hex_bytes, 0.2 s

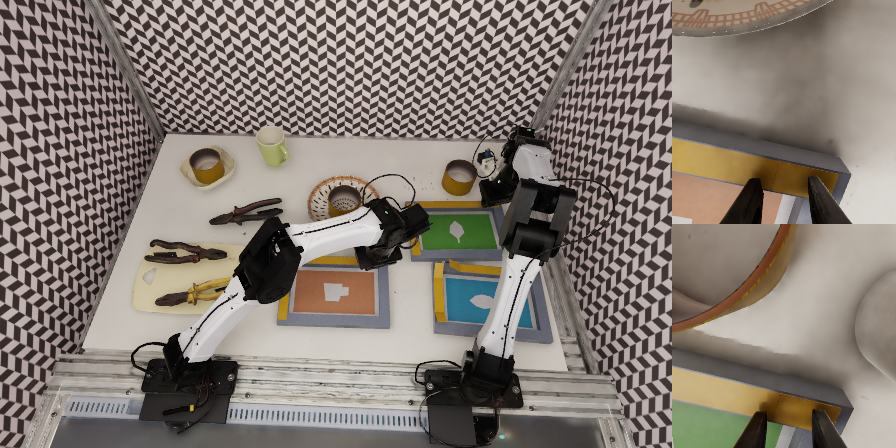R 415 891 654, -4 99 15, 96 0 28, 26. L 86 892 477, -6 97 22, 97 0 25, 26. Camera 926, -1 84 55, 100 1 0

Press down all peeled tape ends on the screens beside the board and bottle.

7F37FA81E800800800B3C7F67FB805800800800B5D
